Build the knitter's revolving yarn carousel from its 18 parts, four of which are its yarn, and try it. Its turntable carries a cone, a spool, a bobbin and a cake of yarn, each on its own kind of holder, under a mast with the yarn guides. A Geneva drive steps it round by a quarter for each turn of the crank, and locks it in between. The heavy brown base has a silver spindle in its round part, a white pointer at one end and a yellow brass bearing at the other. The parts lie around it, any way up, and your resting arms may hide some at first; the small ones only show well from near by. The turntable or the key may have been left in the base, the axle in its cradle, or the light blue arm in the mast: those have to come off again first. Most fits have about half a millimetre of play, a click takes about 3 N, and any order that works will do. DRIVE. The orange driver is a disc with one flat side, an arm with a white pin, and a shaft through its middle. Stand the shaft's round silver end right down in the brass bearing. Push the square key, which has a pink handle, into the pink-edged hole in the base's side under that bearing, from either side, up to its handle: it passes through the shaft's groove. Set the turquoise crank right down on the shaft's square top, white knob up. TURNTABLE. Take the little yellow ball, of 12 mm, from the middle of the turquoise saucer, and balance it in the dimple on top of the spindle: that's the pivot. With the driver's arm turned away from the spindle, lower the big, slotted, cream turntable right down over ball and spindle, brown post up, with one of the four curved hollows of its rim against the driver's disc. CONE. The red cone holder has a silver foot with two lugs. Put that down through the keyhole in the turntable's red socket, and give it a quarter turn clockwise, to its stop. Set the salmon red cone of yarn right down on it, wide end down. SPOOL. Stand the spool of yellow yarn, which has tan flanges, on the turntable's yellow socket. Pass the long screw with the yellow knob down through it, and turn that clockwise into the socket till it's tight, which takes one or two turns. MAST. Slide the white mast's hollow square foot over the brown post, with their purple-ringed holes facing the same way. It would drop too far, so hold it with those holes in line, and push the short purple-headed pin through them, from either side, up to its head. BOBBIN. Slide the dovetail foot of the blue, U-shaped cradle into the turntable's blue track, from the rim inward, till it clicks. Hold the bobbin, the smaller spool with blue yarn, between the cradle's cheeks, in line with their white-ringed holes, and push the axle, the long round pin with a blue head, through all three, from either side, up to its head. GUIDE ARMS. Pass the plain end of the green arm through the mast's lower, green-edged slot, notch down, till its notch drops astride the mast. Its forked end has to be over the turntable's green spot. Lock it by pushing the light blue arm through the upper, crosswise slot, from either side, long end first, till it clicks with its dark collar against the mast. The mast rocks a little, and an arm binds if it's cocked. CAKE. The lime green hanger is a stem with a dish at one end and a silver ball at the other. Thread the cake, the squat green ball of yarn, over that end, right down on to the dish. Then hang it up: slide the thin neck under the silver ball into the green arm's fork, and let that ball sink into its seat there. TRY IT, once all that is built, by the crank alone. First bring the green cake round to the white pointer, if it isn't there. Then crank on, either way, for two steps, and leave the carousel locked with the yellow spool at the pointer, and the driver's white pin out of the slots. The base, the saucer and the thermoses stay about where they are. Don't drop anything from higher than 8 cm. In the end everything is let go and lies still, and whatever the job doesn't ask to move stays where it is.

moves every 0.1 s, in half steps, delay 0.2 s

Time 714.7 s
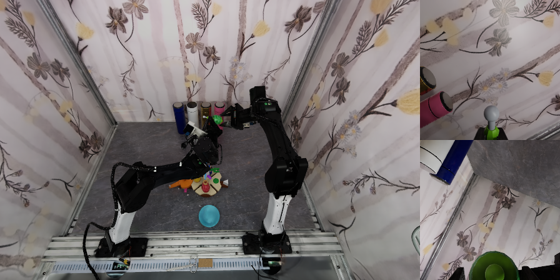C550 R511639395418551526498544410045 L500635391497483599545412487010

R500508498
R500506500
R500506500
R511504493498498498500
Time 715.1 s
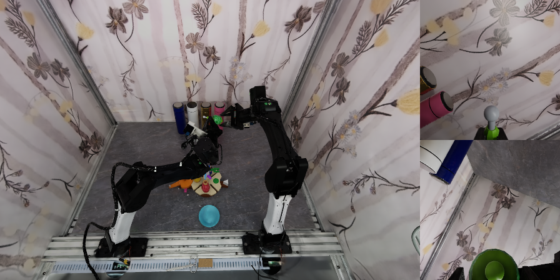C550 R511639395418551526498544410045 L500635391497483599545412487010

R519500484498496498500
R539486471509490493500
R555472460521486490500
R553468446533480485500
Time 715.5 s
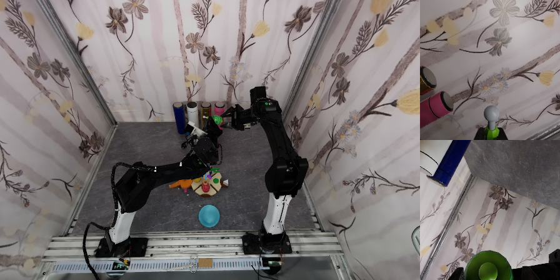C550 R512640394419553525500543410045 L500635391497483599545412487010

R542470429540476481500
R527468416546470478500 L506486480508502505491
R523468412548470476500 L511474463513506507491
R520476423546472476500 L515468435519510512491
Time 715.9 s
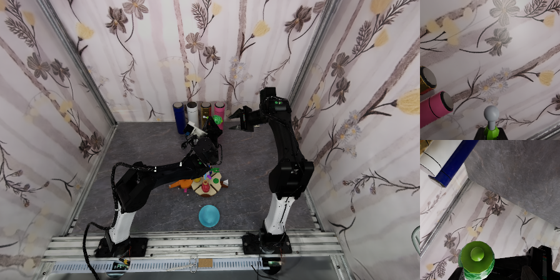C550 R521639389421556526510553416045 L500635391497483599546412486010

R522490434538476477500 L517468413523514518491
R519498443534478479500 L516460399525514518491
R517504443532478481500 L507446392527514516491
R517502441532478481500 L497442389527510516491
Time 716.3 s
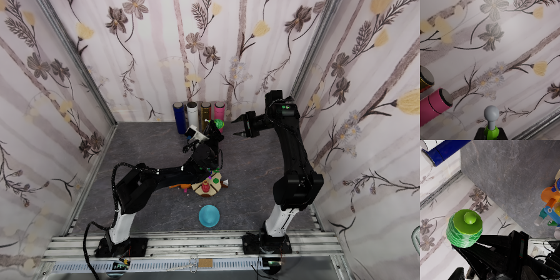C550 R523636379424559527527567431045 L503637385502478598553418480010

R517498443530480482500 L492452399523508516491
R517496441532478481500 L503486418512502521491
R517500437534476479500 L511516435502498528491
R515504441530478482500 L512528453498496528491
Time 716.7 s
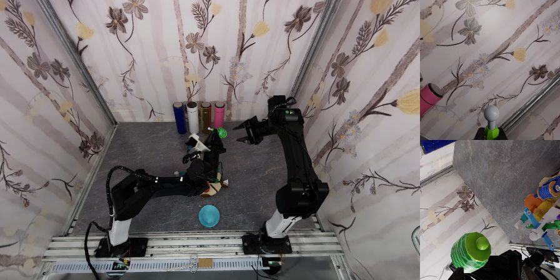C550 R526637372426562527540572443045 L505635370511470595560426470010

R515506439530476480500 L513550465489490531491
R515508437532474479500 L516564477485486533491
R512508447528478482500 L513564485483486531491
R513510443530476480500 L521588486481486539491
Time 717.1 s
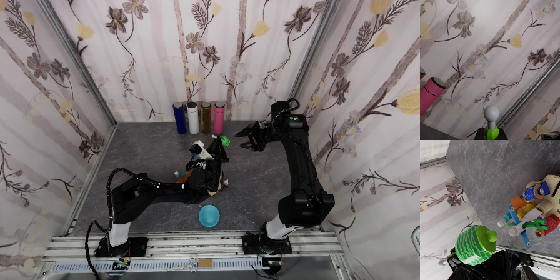C550 R528638365429565527552575459045 L508639363514472595569434471010

R513512443532474479500 L525600486478484542491
R512512453526480482500 L519580488483488535491
R510512457526476482500 L519582486483486539491
R507516458530474480500 L517580483485484539491
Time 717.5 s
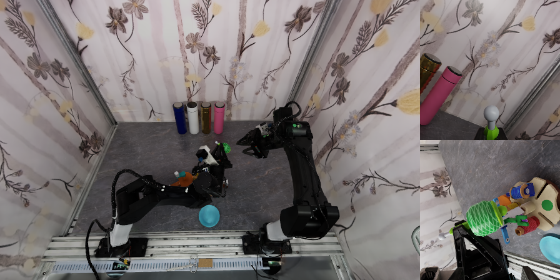C550 R529640357432568527563574475045 L511650361512482598580444479010

R505522458532468477500 L518588477484482545491
R505524458534466475500 L520598472482482549491
R505520466536464473500 L515596467484482551491
R503522466536462473500 L509590469486482551491
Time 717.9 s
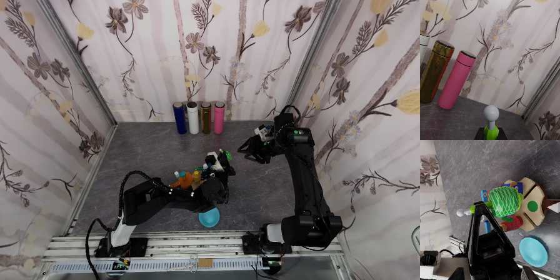C550 R530643352435570527572569493045 L514661359509491599590459488010

R501524468536462473500 L505584468488482549491
R503524468534462475500 L501582466488484547491
R502522470534462475500 L485576467490484545491
R502518476532464479500 L470568469493484540491
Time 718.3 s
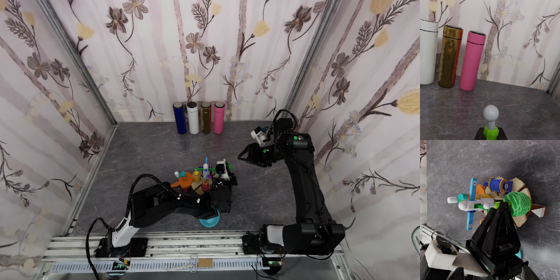C550 R530646348439574527579559515045 L516675355505499600598480495010

R502516480528472482500 L466554477493486534491
R502516480528470482500 L469544483496490524491
R502518476530468480500 L479532488497492516491
R502520476530466478500 L485524489497494510491
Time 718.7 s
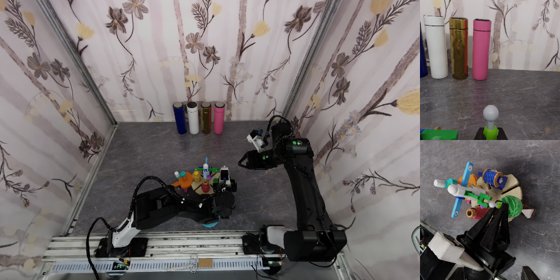C550 R531649344442577526580548535045 L515682351501502600600496500010

R502518476530466480500 L487520489497496508491
R503516482526470482500 L489520489497496508491
R503510488519478490500 L489520489498496506491
R501510488517482491500 L491516491
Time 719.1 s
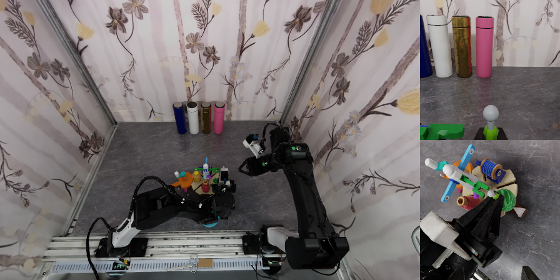C550 R531652341446580526578536552045 L514683351499503600600499501010

R499510486517482491500 L493512493
R500512482517482489500 L494506498
R499510484517482489500 L496504500
R499508488513488493500
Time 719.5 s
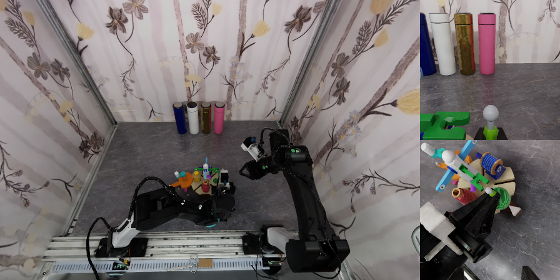C550 R531654339447581526574528562045 L513685350498504600600502502010

R499504494508492497500
R498502496506496499500
R498500496
R498500496
